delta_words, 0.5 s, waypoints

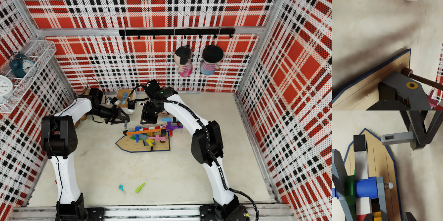R -118 700 523, -56 83 7, 6 -5 100, 28. L -229 764 578, 78 62 8, 62 -79 1, 40. Camera 879, 0 77 64, 100 1 0

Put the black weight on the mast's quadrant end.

R right 0 tipaway 0 open 1 L right 6 down 2 near 15 tipnear 2 cw 1 tipright 3 close 40
